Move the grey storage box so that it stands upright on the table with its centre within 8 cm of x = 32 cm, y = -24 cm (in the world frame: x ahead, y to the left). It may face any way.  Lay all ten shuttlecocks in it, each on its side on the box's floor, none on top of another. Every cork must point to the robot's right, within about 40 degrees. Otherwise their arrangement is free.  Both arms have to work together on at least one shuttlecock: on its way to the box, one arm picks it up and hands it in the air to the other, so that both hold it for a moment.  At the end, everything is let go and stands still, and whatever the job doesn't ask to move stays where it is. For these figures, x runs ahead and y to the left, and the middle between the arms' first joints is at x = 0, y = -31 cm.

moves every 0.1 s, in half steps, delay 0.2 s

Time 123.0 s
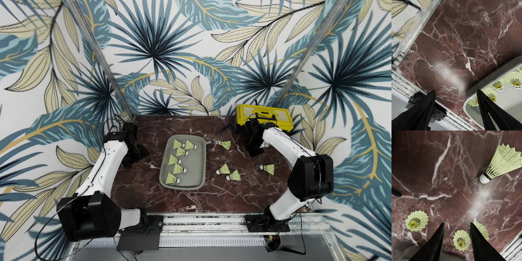C551 R586680345511599504525501403045 L430663324492599512571498571074

R578502451494562489500
R560500456496546490500
R552502455495540487500
R549504458497538488500
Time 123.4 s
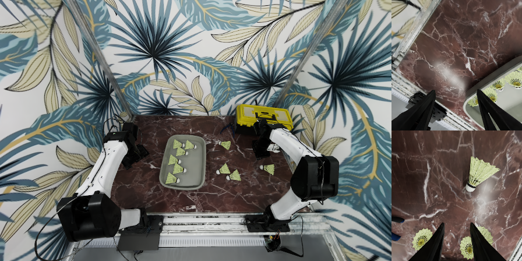C551 R597682342513599499497500400045 L430663324492599512571498571074

R549502462497538488500
R545500465498532488500
R541498470498528488500
R535502469496524490500
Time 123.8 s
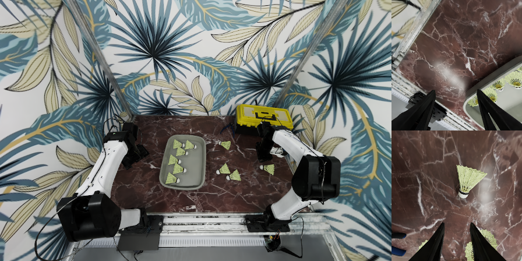C551 R601684340514599496482499402045 L430663324492599512571498571074

R533502468496524490500
R533504468496524490500
R534508467496522490500
R533506468494520489500
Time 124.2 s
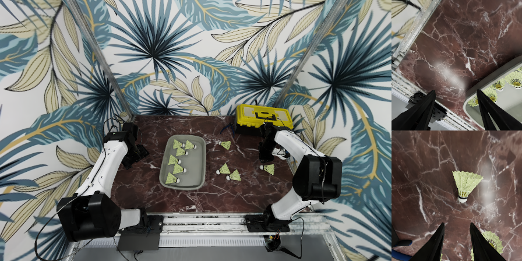C551 R604685339514599496473500404045 L430663324492599512571498571074

R529504469494516489500
R523500471493512491500
R519500471493510491500
R519498471493508491500
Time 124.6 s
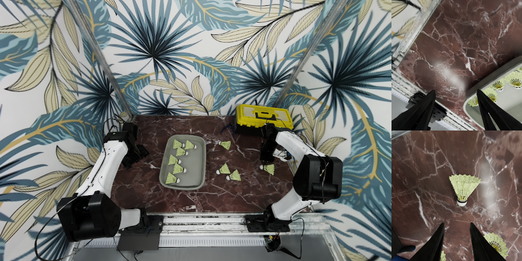C551 R606685339514599496468500405045 L430663324492599512571498571074

R519498471493508491500
R519498471493506491500
R519498471492506492500
R519500471492506492500
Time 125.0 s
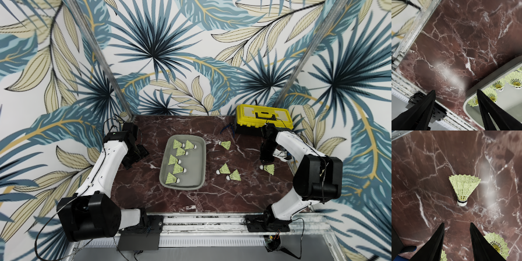C551 R606685339514599496467501406045 L430663324492599512571498571074

R520500469492506492500
R519500471492506492500
R517498470492506492500
R517500470492506492500
R517498470492506492500
R517498470492506492500
R517498470491506492500
R517498470491506492500
R517498470492506492500
R517498470492506492500
R517498470492506492500
R517498470492506492500
R517500470491506492500
R514498471492504492500
R511494479494502493500
R508494482495502496500
R507492483
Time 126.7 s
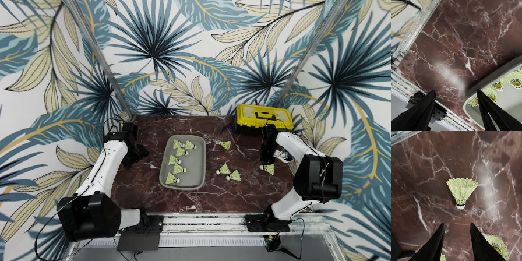C551 R607686337516598493466499406045 L430663324492599512571498571074

R506492485
R506492485
R512522483498504495500
R514552482498506495500
R515552485498506495500
R517554496502504496500
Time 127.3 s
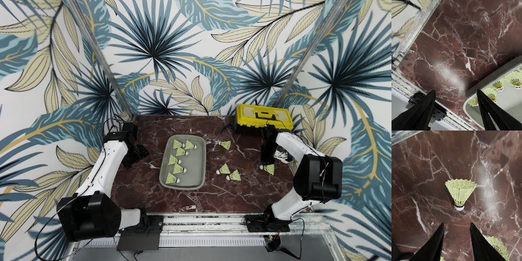C551 R608691334517598491465498406045 L430663324492599512571498571074

R518558503502504494500
R518560499
R514554497
R514538502
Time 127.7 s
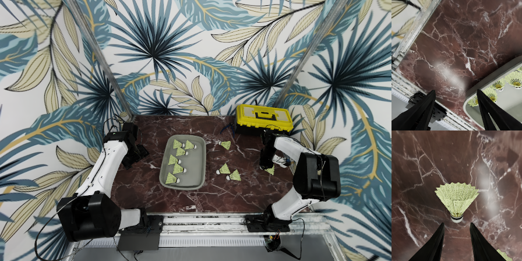C551 R609698333517598491463498407045 L430663324492599512571498571074

R513528501
R512522498
R510520496
R509516493497500497466
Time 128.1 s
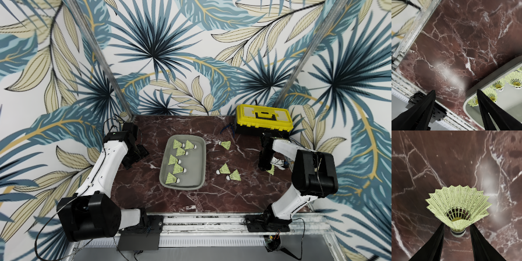C551 R610702334517598493462500407045 L430663324492599512571498571074

R508512491497498497467
R507508490495498496482
R507508490494498498488
R507508490494498498488
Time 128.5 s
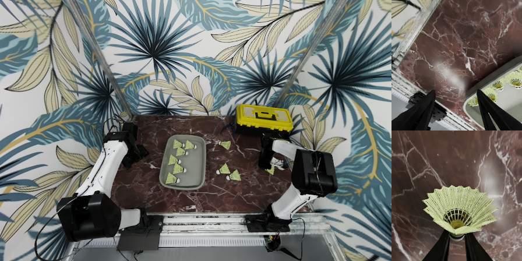C551 R611703335518598493462501408025 L430663324492599512571498571074

R507508490494498498488
R507480490
R507452490
R507424490496490498490
R504400495498480499490
R503394493499466502490
